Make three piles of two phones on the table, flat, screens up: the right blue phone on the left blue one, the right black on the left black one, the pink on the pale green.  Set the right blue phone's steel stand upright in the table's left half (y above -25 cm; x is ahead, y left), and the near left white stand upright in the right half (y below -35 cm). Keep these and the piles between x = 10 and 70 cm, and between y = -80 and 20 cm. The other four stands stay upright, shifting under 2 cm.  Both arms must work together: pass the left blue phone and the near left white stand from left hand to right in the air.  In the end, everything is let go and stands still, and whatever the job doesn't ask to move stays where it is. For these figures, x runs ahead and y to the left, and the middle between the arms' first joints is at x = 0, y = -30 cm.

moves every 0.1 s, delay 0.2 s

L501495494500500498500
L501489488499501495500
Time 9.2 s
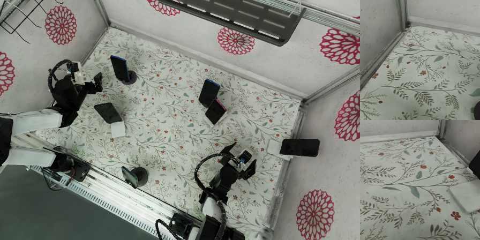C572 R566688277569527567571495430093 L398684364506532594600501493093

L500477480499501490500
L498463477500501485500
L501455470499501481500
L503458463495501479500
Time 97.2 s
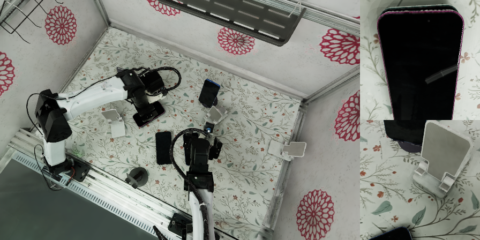C572 R524684295523563574595501470092 L456694322498600503550503414092

R504487524506511496500 L470460503515504488500
R503488523506510496500 L471464501515504487500
R503489523506510496500 L470466499515504486500
R503489523506510496500 L470469498515504486500
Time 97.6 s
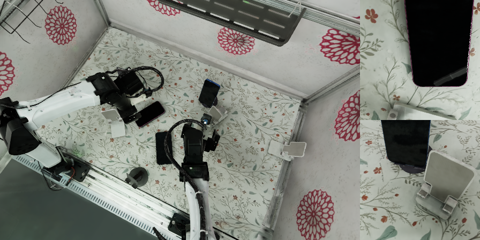C572 R523681302530559575593499464092 L445687320505599511548507412092

R503489523506510496500 L471469497515505484500
R503489523506510496500 L472470497515505483500
R502489523506510496500 L473471495514505483500
R502489523505510496500 L474472493513506482500
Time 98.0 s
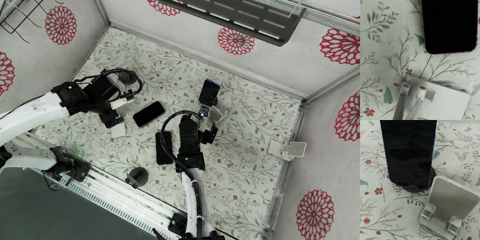C572 R522677310537554576591497458092 L429681316516596522546513412092

R502490521505509497500 L477473492511507482500
R503492518504509497500 L480475492510507484500
R504496513503508497500 L488478494509507486500
R503498511502507498500 L493480494507507488500
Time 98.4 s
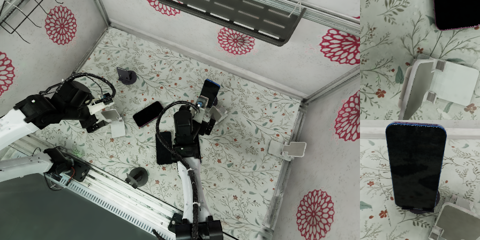C572 R521673318542549576588497453092 L417677313529591530546515412092

R503499509501506498500 L494483495506506490500
R502499508501505498500 L495483495505505491500
R502501506500505498500 L496484495504505492500
R502504504499505498500 L497485495504504493500
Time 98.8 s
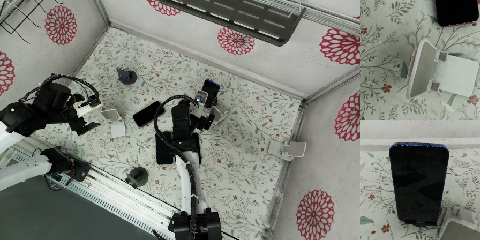C572 R521670322545546576587497451092 L413674311536587534544516412092

R502505504499505498500 L498486495503504493500
R503506503498504498500 L498487495503504494500
R503506503498504499500 L498487495503504494500
R502506502498504499500 L498487496504504494500
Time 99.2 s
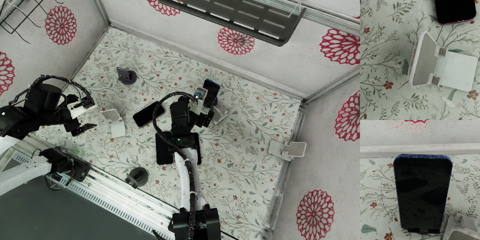C572 R521669324546545576586497449092 L410673310539586534544515411092

R503507501498504499500 L500488497504503494500
R503508499498504498500 L503489498503503494500
R503509498498504498500 L505489498503503495500
R503509498498504499500 L505489499503502495500
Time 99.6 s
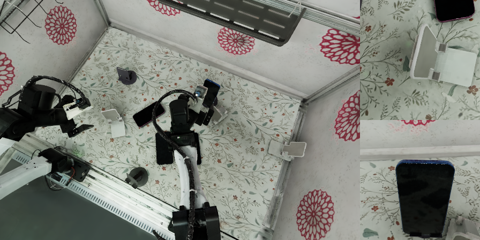C572 R521669325547544576586497449092 L408672309540585534543515411092

R503509498498503499500 L505489500503502495500
R502507498498503499500 L505489500503502495500
R502504498 L505490501503501496500
R501502499 L504492502502501497500
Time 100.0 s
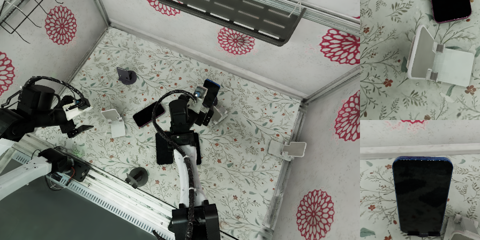C572 R521670325549545575585496447092 L409671308542584534542515410092

L503494502
L502494503
L501495503
L501495504
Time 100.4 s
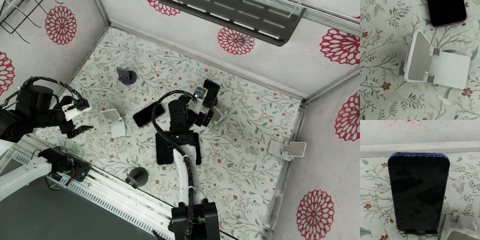C572 R522671325550545574584495446092 L409671308544583533541514410092

L501495503
L501495503
L501497502
hold
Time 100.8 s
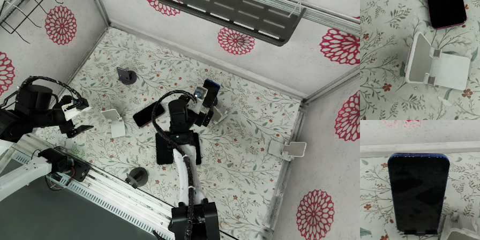C572 R522671325550545574584495446092 L409670308545583534541515410092

hold
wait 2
R503503506
R506505512
R512510521502499500500
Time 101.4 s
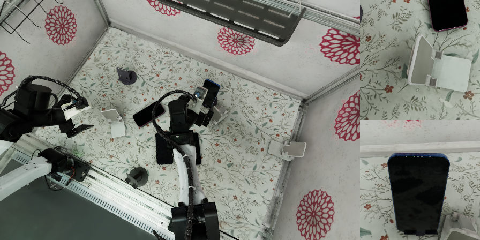C572 R522671325550545574584495446092 L410669309545582535541515410092

R515512528503499500500
R519512532504499500500
R516507532505498500500
R512501528506497500500
